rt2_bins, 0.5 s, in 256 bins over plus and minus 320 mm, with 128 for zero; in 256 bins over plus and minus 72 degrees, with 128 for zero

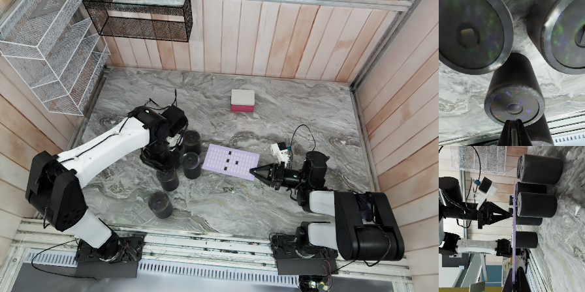R 209 -146 123, 25 96 -9, 7 -11 -99, 1. L 221 137 121, -5 4 -100, -43 -90 -1, 5. Camera -120 -24 871, 49 -2 -87, -2 -100 1

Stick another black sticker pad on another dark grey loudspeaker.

0 128 128 128 128 128 128 255 128 127 126 127 128 128 255
